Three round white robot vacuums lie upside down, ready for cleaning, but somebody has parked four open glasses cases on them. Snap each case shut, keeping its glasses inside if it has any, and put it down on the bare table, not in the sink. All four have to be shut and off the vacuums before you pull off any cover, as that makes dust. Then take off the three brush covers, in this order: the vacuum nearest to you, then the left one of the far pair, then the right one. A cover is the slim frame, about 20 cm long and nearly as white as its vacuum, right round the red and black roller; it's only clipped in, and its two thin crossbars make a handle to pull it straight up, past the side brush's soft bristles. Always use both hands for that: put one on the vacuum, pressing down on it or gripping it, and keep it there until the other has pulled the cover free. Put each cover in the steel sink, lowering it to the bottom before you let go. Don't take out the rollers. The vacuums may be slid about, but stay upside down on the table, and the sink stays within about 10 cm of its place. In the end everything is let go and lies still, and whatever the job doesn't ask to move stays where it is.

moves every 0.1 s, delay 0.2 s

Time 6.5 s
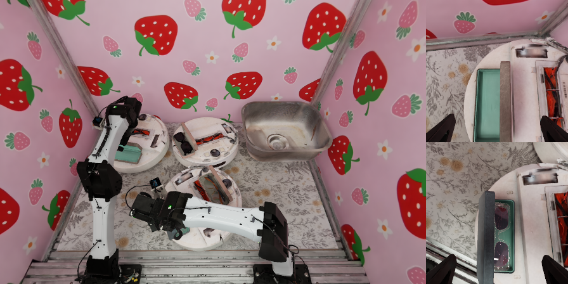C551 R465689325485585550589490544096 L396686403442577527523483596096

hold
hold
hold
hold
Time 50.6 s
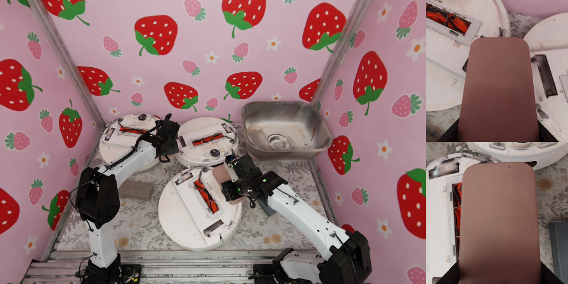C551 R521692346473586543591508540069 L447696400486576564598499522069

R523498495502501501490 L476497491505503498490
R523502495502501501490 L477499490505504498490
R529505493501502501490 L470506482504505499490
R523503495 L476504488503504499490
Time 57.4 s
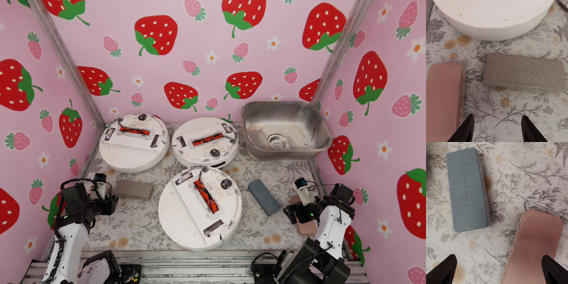C551 R584710335479585549594504533096 L401706345509571569599498489053

R471484504501481502500 L526502483493489500494
R470483504501481502500 L525501484494488501490
R468483503500481502500 L522498485495487502490
R469484503500482502500 L519493489497487502494
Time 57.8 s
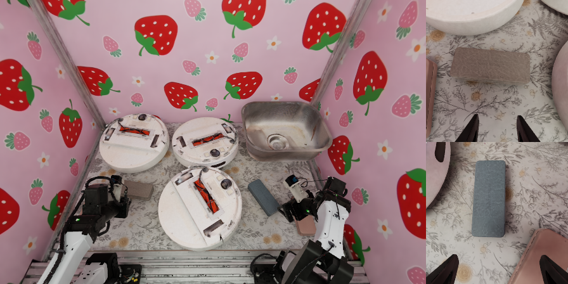C551 R576706337470583546586504550091 L415706341512574566599495487041

R470484503500482502500 L520489491499487502489
R470485502500482502500 L521487493499486502489
R472485502500483502500 L520488494500487503494
R472485502501482502495 L521487494501487503489
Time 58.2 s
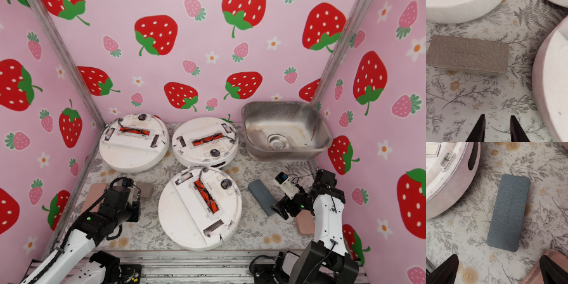C551 R567703339460583540575504566091 L427706337511578561599495489026

R471485502501482502495 L522486495502486502489
R473486502500483502500 L520485496502487502494
R469485502500482502500 L523484496503488502493
R466484503500482502500 L524486496503488502494
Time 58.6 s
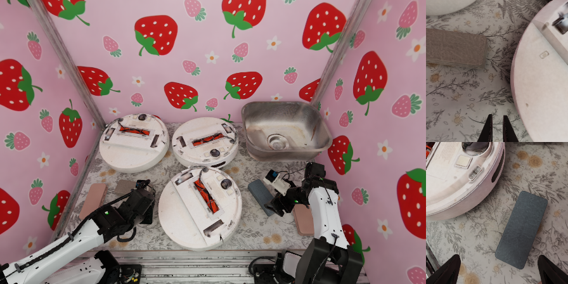C551 R558701341453582532561504579087 L440705333509581558599496491012

R466484502500483502500 L521485496503489502500
R464484503500481502500 L522485496503490502496
R461485503500479502500 L522485496503491502500
R458486504500476503495 L525487496503492503500
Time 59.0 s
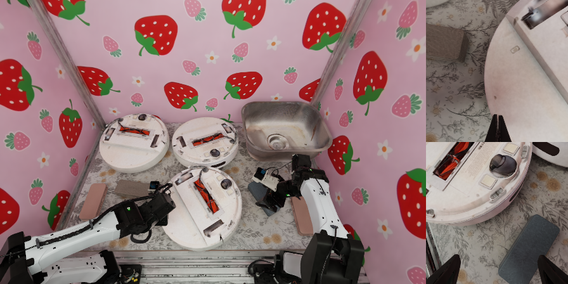C551 R549698343447581524546503589087 L450704330507583556600496494002

R458487503500475503495 L526490496503493503500
R458488502500475503500 L515500499504493503500
R456489502500475502500 L503509502505494503500
R468491499500482502500 L495507504505495503500
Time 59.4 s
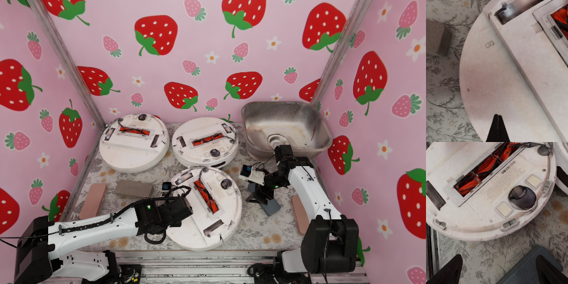C551 R534695346441580510521503598083 L463703328505584554600495498000

R468493499499482502500 L493510506505496503500
R466495499499480502500 L493513507506497504500
R472495500499484501500 L492511506506497504500
R468497498499481501500 L492512507505497504500
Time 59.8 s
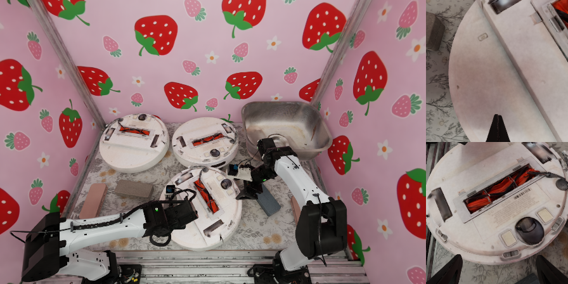C551 R523694348439579498499502600083 L465707327505585553600495500000

R469498497499480501500 L493510508506497503500
R475497499499484501500 L493507508506497503500
R474500496498483501500 L492506507505497504500
R478500494498485501500 L492503507506498503500
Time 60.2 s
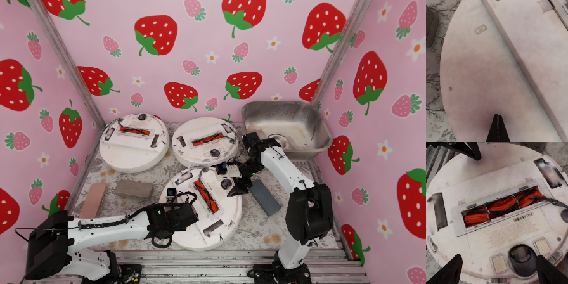C551 R512695350440579488480499598083 L465713327504585553600495500000

R477498497498484501500 L492503507505498504500
R481499494498487501500 L490503506505498504500
R485499494497489500500 L490504504504498505500
R488498493497491500500 L489506503503498505500
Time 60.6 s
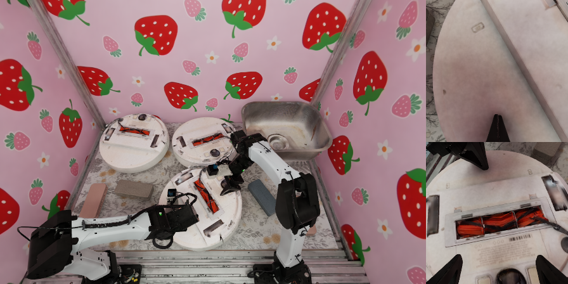C551 R505696351441578480465498594083 L466714328505584555600494500000

R488497494497491500500 L488507502503498506500
R489498493497492499500 L487508501502498506500
R491498492496493499500 L487509500501498507500
R491498492496493499500 L486510499500499507500
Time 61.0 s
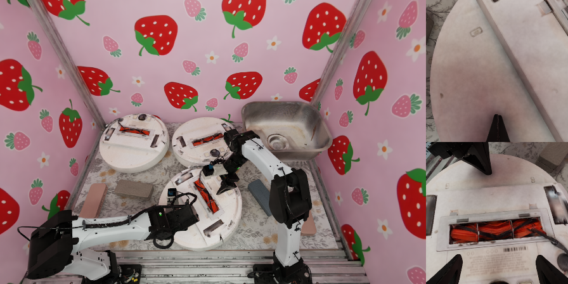C551 R501697352443578475457496590083 L466714329506582557600492501000

R491499493496493499500 L486511498500499507500
R493499492496495499500 L486512498500499507500
R496498491496496499500 L486512497499499507500
R498497491496498499500 L485512496498499508500
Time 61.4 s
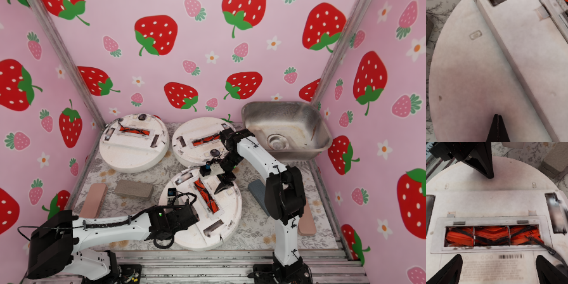C551 R498697353444578472451496587083 L467714330507581558600491501000

R499497492496499499500 L485512495498499508500
R499497492496499499500 L485512495498499508500
R499497492496499499500 L485512495498499508500
R499497493496499499500 L486512495498499508500
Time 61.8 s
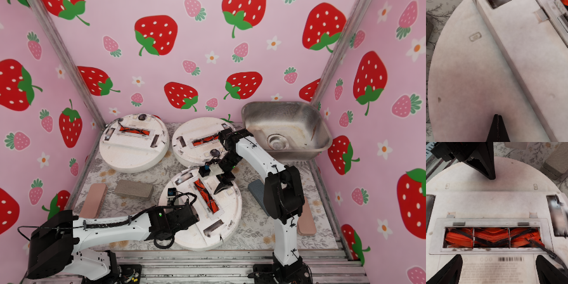C551 R497697352444578471450496586083 L467714330507580559600491501000

R499498496497499499500 L486511495497499507500
R500500497 L487511494497499507500
L487511494497500507500
L487511494497499507500
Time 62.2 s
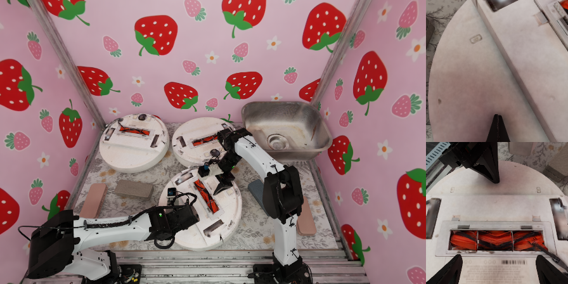C551 R497697351445577468449499586083 L467714331506580560600491501000

L487511494497500507500
L487511494496500507500
L487511494496500507500
L487511493496500507500
L487511493496500507500
R496511496 L487511493496500507500
R492522492 L487511493496500507500
R490530490501501500500 L487511493496500507500
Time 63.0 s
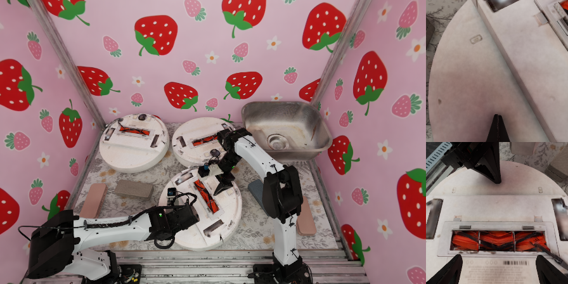C551 R497697350445577468449500586083 L467714331506579560600491502000

R490529494503502501500 L487511493496500507500
R492521502505503502500 L487511493496500507500
R494514507506503503500 L487511493496500507500
R496511508506503503500 L487511493496500507500
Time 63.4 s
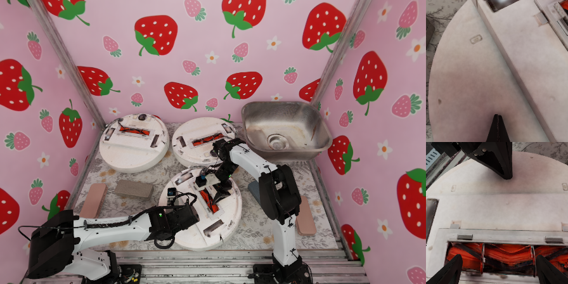C551 R495708345448577463447505585083 L467714331506579560600491502000

R497515507505503502500 L487511493496500507500
R498514506504502500500 L487511493496500507500
R500513506503502499500 L487511493496500507500
R502513506502502497500 L487511493496500507500
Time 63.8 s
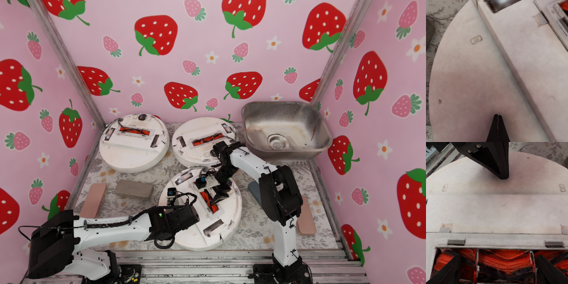C551 R493709345444576466448500586082 L467714331506579561600491502000

R502513505502502497500 L487511493496500507500
R502513505502502497461 L487511493496500507500
R503513505502502497461 L487511493496500507500
R504513504502501496478 L488511493496500507500
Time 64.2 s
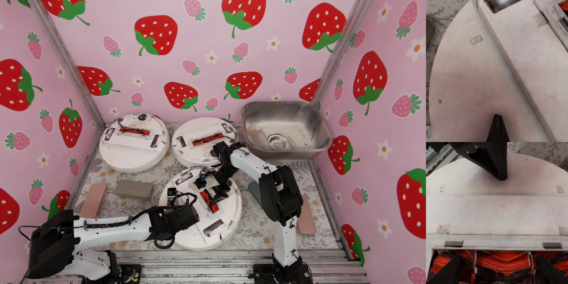C551 R493709346443575467449499586074 L467714331506579561600491502000

R505513503502500496482 L488511493496500507500
R505513503502500496482 L487511493496500507500
R505513503502500496482 L488511493496500507500
R505504503502500496490 L488511493496500507500
R506496503502500496490 L487511493496500507500
R506487504502500496490 L487511493496500507500
R506478504502500496490 L488511493496500507500
R507468504502501496490 L488511493496500507500
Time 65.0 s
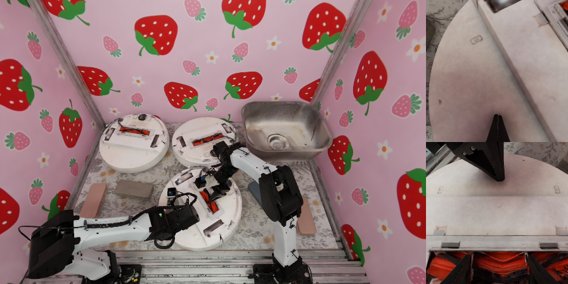C551 R492709346442575467450499586062 L467714331506579561600491502000

R506460503502500498490 L487511493496500507500
R506469501 L487511493496500507500
R506479499 L488511493496500507500
R507488497 L488511493496500507500
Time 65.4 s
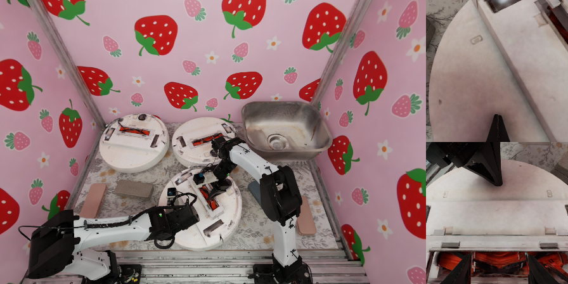C551 R492703347444576467449500586062 L467714331506579561600491502000

R506489499 L488511493496500507500
R506489501 L488511493496500507500
R505489501503500500490 L487511493496500507500
R504489502503500500490 L487511493496500507500
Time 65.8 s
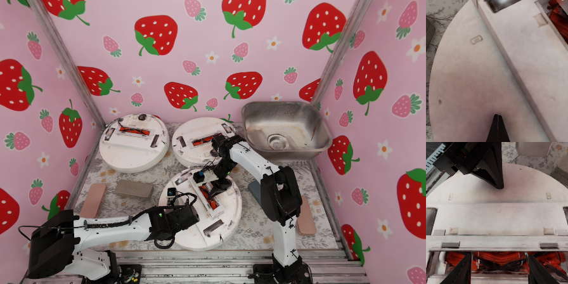C551 R493702346445576466449502586062 L467714331506579561600491502000

R503490502503500500490 L488511493496500507500
R502492502503500501490 L488511493496500507500
R501496501 L488511493496500507500
L487511493496500507500
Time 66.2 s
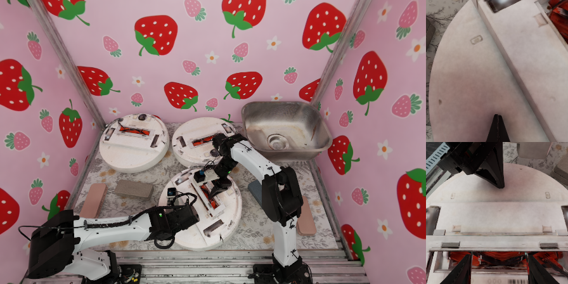C551 R493699346446577467449501586062 L467714331506579561600491502000

R500502500 L487511493496500507500
R500503500 L488511493496500507500
R500503500 L488511493496500507500
R500502500 L487511493496500507500
R500503500 L487511493496500507500
R500502500 L487511493496500507500
R500502499 L487511493496500507500
R500502500 L488511493496500507500
R500502500 L488511493496500507500
R507489509500507500490 L487497492496500507500
R515475518500513500490 L487483492496500507500
R523464527500518501490 L484471496495500507514
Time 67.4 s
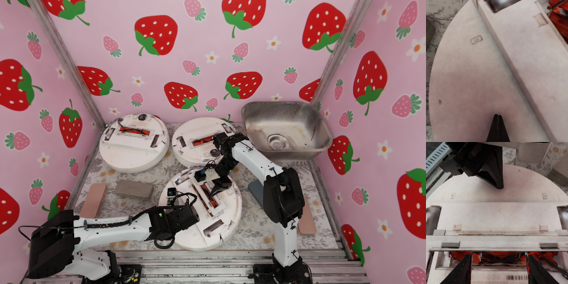C551 R494698347445577468449499586062 L467714331506579561600491502000

R526454532501520502490 L485459504496499504507
R525454530501521502490 L485459517498497500509
R523459525500520502490 L484464524499497499500
R519467519498518501490 L484474522
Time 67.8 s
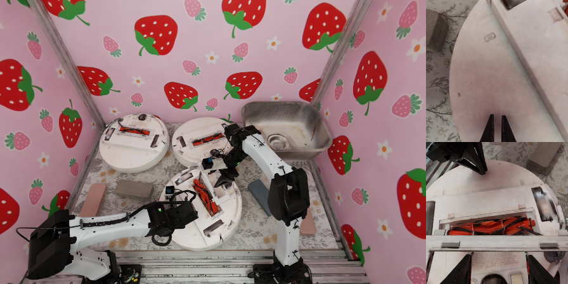C551 R502690357440577480465497594063 L463710330500584555600498504008

R519469520498517502490 L486479522500500500507
R520470523499518502490 L488480524501500499507
R522471526499518502490 L489479527502500498500
R523475529499519502490 L489479529502500498508
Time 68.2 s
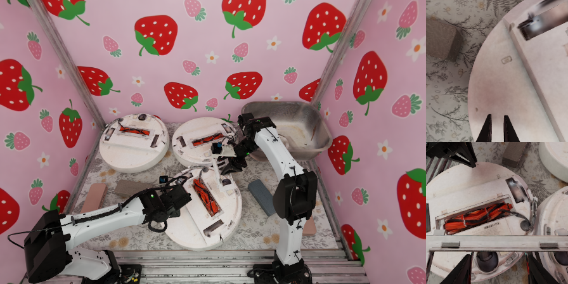C551 R510681365437577492483496598063 L457707337497586550600498509016

R524480531499519502490 L490480530502500498508
R523488532497518502490 L491481530503500498500
R524495534496518502490 L492482531503501497507
R525498537496518502490 L492481532504502497507
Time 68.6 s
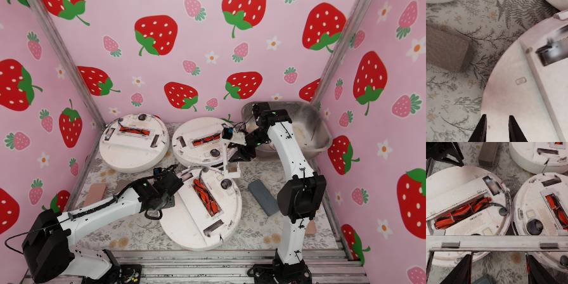C551 R519672375435576507502492600063 L451706344495588547599498514025

R525498536497518502490 L493480533505502497500
R525498537498519502490 L493479535506502497507
R526499538499519502490 L493479536506502497507
R525500539499519502490 L493479535506502497500
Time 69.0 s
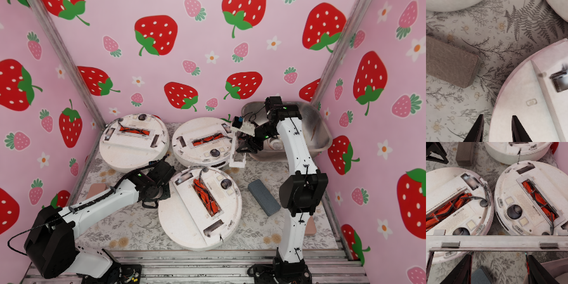C551 R528670385436575517520495598063 L446706351495590544599497516033

R526501543500519502490 L491479538507503497508
R528501544501520501490 L489479539507503497507
R522501538501517501490 L492479536507503497500
R523500538502517501490 L493479535508504498507
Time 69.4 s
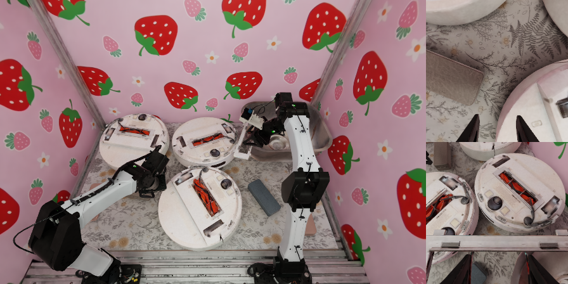C551 R538670394439574527538497592063 L442705359497590543598495517043

R525500541504516502490 L494478534508505498507
R529500545505516502490 L491478536508504498505
R522502536504512501490 L494478530509503499500
R522503536504513501490 L494478531509504499507
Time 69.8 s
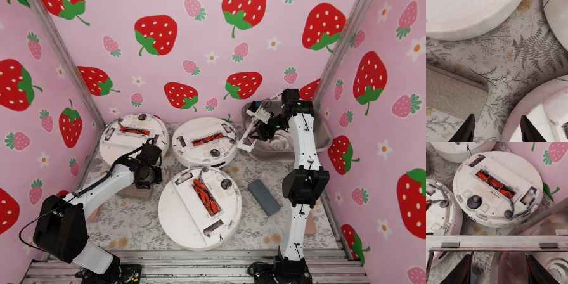C551 R546669403443574537552497585063 L438705366500590543598493516052

R522503537505515502490 L493478532509504499507
R524500541506516502490 L490477537509504499500
R527501546508517502490 L488477540510504499508
R533503549509519502490 L488477540510505499507
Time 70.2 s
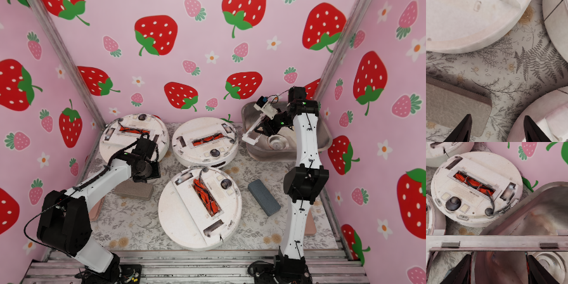C551 R553670410448573544561496579063 L435705371502590543599491514059

R531504545508519502490 L489477538510505499500
R530505546509519502490 L488476539510505500507
R530508548509520502490 L487476541511506500507
R526511544508517502490 L489476538511505500500
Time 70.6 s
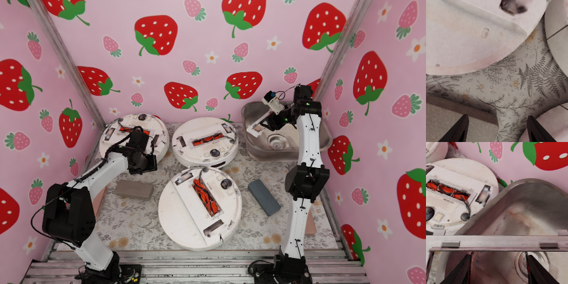C551 R563670421456569558575493566063 L430705381504589545599489512067

R528517544507517502490 L488476537511506500506
R529522544506518502490 L488476537511506501506
R530526544505518502490 L488475539511506501500
R528533542502520503490 L486475541512506502500
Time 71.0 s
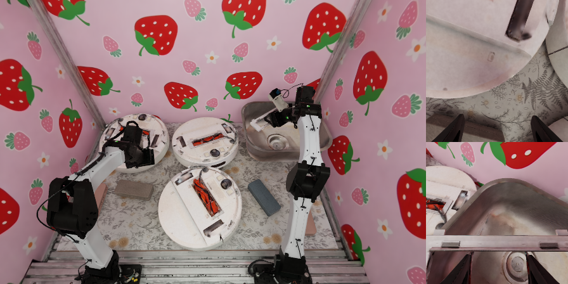C551 R571673430465566566584492553063 L425704389507588547599487509076

R526536538500521503490 L485475542512507502500
R521528532501519502490 L487476538512506502500
R519527530501519501490 L486475538512506502500
R519529530501520501490 L486475537512506502500
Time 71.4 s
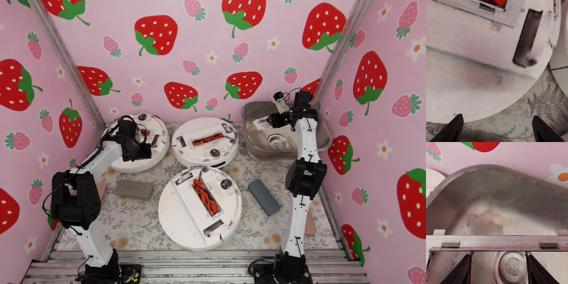C551 R578685437475568569592496538063 L420703398509587549599487504078

R518531529500519502490 L488475536512506502500
R519535528500519502490 L485475539512507503500
R517531528502519501490 L484475541513507503500
R516528527504519500490 L483474543513508504500
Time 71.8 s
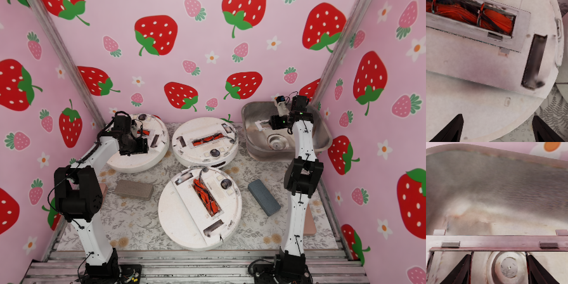C551 R584696441485572568597499522063 L416703406512585552599487500078

R515526529506519500490 L482475542513508504500
R509529527506514499490 L483475540513508504500
R505535525505509499490 L484475539513508504500
R501535520505505499490 L484475537513508504500
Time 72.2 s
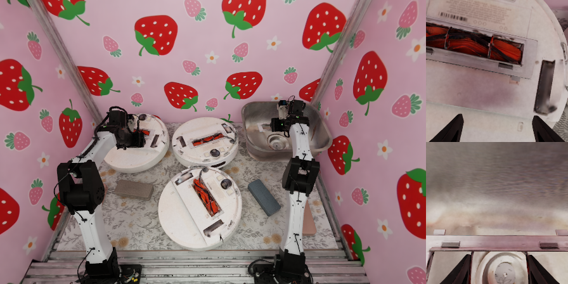C551 R589705445496573568600500506063 L411702416514582556599488493078

R500530518505504499490 L485475536512508505500
R499518516506503499490 L490476527511506504500
R499507518508502499490 L492477523510505504500
R498505517508502499490 L493479520509505504500
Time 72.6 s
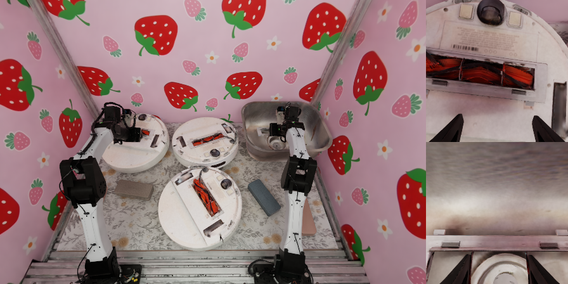C551 R591716446499575566600500501063 L406701425516578560599490487078

R498507514506501499490 L492478523509505504500
R497507513505501499490 L492479519508504504500
R497504513506501499490 L493479516507503503500
R497504513506501499490 L494480514507503503500
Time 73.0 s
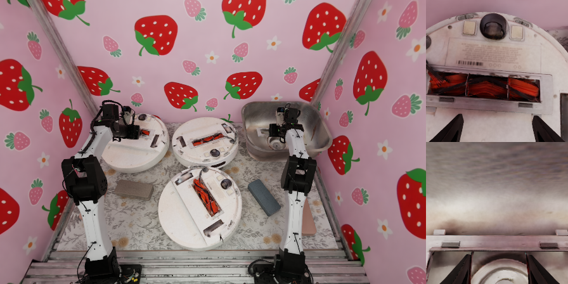C551 R591718448499574568600500501063 L404701430518576563598492482078

R497505512505501499490 L495479515507503503500
R497502511505501499490 L494480515507502503500
R497501512505501499490 L494480515507502503500
R498502510504501499490 L495481512507502503500
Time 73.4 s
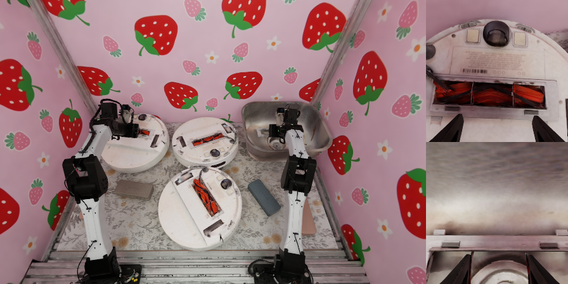C551 R591719448500573568600500501063 L403700433518575563598493480078

R499503507503501500490 L496481510506502503500
R500501505 L497481508506501502500
R501499502 L498481508506501502500
L498481508506501502500
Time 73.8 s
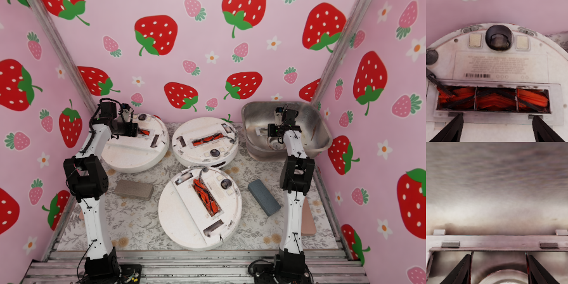C551 R590719450500571571600499501063 L402700434519575564598494479078

R501500500500500500520 L497481508506501502500
R501500499499500500520 L498482507505500502500
R501500499499500500517 L498487505504500501500
L499494503
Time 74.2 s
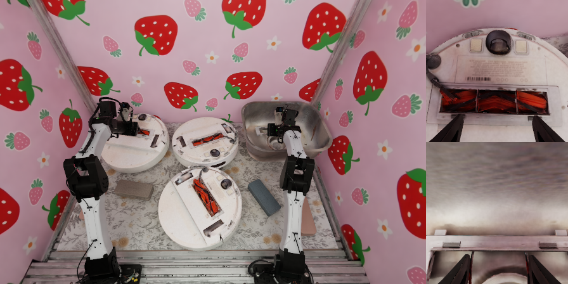C551 R590719451501570571600499500073 L402698435519573566597495478078

L499498501
R501498499 L499498501
R501498499 L499498501
L499498501
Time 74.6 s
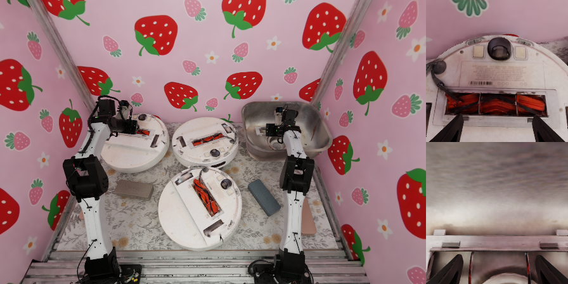C551 R590719451501570571600499500081 L402696436518572567597496478078

L500498501
hold
hold
hold
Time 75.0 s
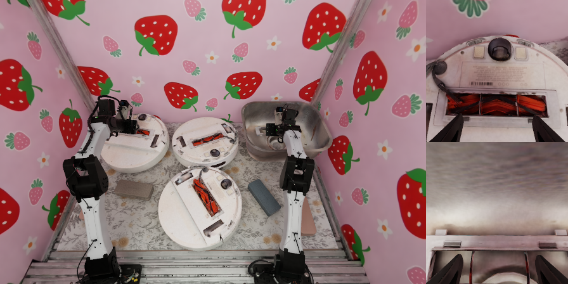C551 R590719451500570571600499500081 L401696436518572567597496478078

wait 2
R500484501502500499500
R500469501504500499500
R500453501506500499500
R500442500507500499500
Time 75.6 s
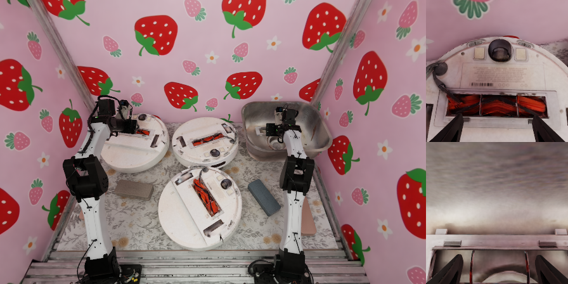C551 R590718451500570571600499500081 L401696436518571568597496478078

R490432496508499499495
R480424492508498500495
R464420486508497500488
R467433488507497500491
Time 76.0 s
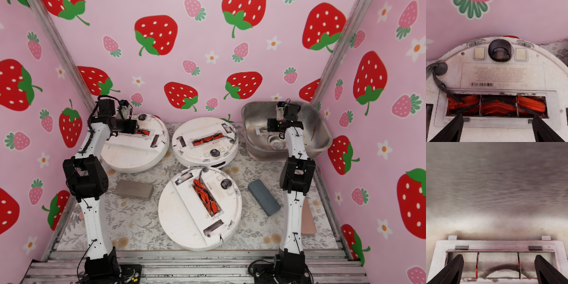C551 R590708452501568574600499500079 L401696436518571568597496478078

R461433486507497501495
R457441483506497501492
R451446478504497502492
R448455476505497502486
